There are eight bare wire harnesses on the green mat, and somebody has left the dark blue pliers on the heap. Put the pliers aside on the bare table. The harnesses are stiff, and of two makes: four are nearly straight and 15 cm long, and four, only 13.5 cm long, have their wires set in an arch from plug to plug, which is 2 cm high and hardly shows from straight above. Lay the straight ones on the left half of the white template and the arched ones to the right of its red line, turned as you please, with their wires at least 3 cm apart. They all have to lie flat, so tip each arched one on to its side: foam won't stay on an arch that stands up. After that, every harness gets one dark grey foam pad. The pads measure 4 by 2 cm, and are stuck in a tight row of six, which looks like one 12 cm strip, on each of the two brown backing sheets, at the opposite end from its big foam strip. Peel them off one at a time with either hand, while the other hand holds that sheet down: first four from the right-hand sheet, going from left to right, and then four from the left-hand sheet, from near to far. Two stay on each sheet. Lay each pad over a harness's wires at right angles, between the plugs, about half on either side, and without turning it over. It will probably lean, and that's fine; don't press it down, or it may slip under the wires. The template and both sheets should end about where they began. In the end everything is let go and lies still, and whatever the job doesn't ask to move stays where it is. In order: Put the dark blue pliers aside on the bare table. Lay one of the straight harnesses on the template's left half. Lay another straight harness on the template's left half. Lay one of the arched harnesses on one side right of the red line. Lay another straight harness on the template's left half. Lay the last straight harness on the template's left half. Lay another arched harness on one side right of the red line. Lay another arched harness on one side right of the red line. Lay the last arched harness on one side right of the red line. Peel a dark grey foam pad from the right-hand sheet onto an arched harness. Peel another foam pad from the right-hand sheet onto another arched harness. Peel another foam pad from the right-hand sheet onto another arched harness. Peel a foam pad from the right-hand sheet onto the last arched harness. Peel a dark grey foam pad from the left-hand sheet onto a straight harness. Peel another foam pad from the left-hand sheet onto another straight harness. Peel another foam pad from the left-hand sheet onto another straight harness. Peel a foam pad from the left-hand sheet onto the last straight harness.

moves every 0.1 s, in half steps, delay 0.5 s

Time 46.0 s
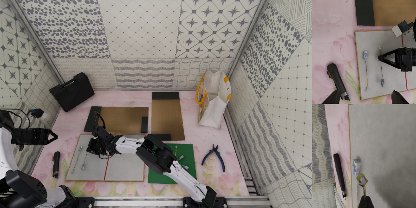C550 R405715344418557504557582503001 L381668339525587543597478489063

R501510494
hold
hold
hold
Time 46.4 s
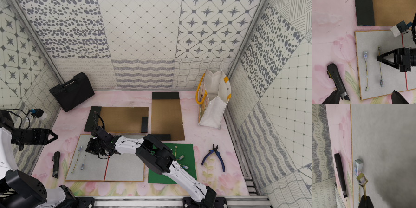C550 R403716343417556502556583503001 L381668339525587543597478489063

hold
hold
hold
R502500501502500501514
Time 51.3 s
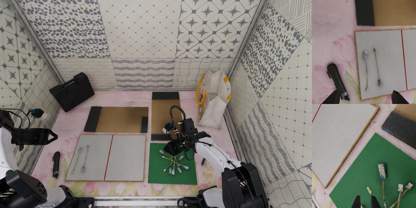C550 R517700339440578516569541559014 L381668339525587543597478489063

R511526461480490504500
R501522462479492505500
R499518466478496505500
R499514470479498505500
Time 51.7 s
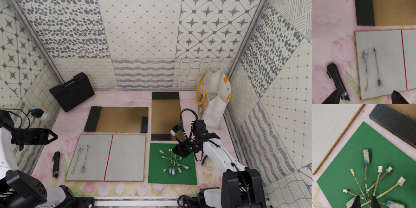C550 R525701338441579516567537564014 L381668339525587543597478489063

R499514470479498505500
R498508472481498506500
R498506472483500507500
R497506474481500506500
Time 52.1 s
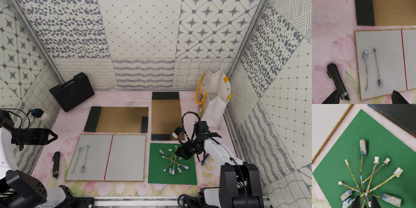C550 R527705336441580510565540564014 L381668339525587543597478489063

R498508472481500506500
R496510471479500505500
R497502474484500505500
R496498476486500506500
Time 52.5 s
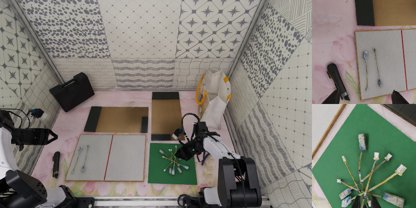C550 R528708335441581505565543562014 L381668339525587543597478489063

R495494478488500505500
R495494478488500505500
R497492479490500506500
R497492479490500506500
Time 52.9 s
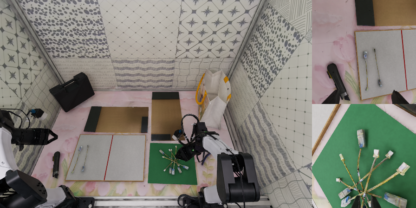C550 R528710334441581501565546560014 L381668339525587543597478489063

R496494480491500504500
R498494486494500504500
R498496490
R500496496
hold
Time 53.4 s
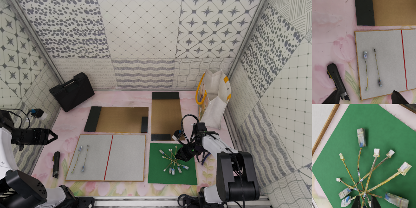C550 R528710333441581500565547560014 L381668339525587543597478489063

hold
hold
hold
hold
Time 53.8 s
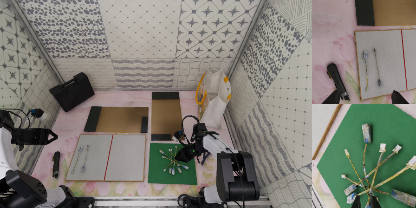C550 R527710331439579497564551558014 L381668339525587543597478489063

hold
hold
hold
R499510497494500499500
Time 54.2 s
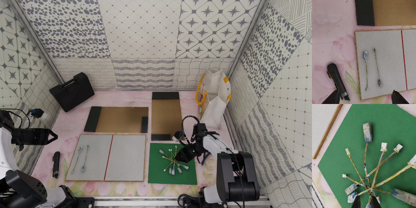C550 R527709331439579498564551558014 L381668339525587543597478489063

R501518494489500499500
R500526491485498499500
R501532489481498497500
R501530489481498497500
R500528491483498498500
R500520496487498498500
R501512498492498498500
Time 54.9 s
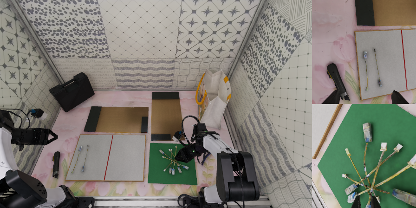C550 R527711331439579495564552557014 L381668339525587543597478489063

R501504503496498498486
R500502504498500499486
R500502504
hold
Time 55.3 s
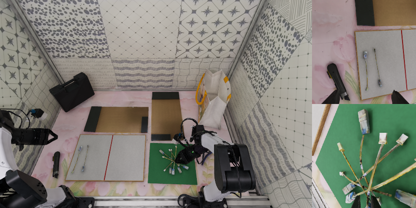C550 R527715329440579488564557552014 L381668339525587543597478489063

hold
hold
R500482500512500499500
R500462500522500500500
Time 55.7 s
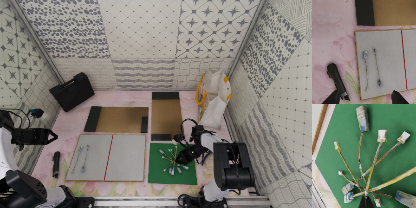C550 R527715329440579488564557552001 L381668339525587543597478489063

R500444500536500500500
R502438496540500500500
R501442489538500499500
R501444489538500499500
